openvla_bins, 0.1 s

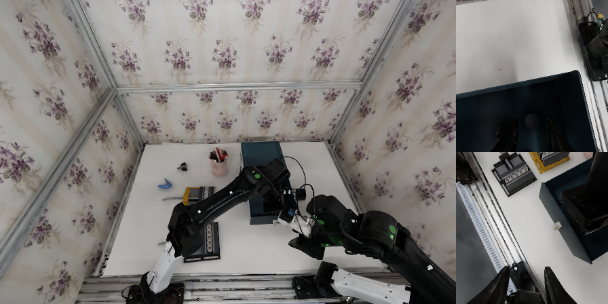R 199 256 613, -43 40 81, 46 -67 58, 39. L 204 211 772, 56 59 58, -13 76 -64, 29. Camera 904, -2 -66 -75

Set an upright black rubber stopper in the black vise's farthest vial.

128 128 128 128 128 128 117 128 129 130 128 127 128 83
